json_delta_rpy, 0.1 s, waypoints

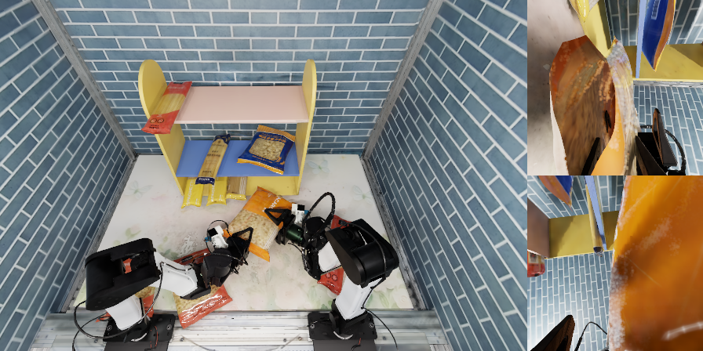R 309 -88 127, 58 81 -9, -12 -2 -99, 76. L 257 -22 119, 84 -50 -19, 15 -12 98, 30. Camera -123 -65 881, 64 -1 -77, -1 -100 0

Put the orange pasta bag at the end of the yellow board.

{"right": {"position": {"x": -0.1, "y": -1.9, "z": -3.1}, "rotation": {"roll": -1.0, "pitch": -0.2, "yaw": -0.4}, "grip": 0.88}, "left": {"position": {"x": 1.6, "y": -1.7, "z": 8.7}, "rotation": {"roll": -0.7, "pitch": -1.1, "yaw": -0.6}, "grip": 0.00}}
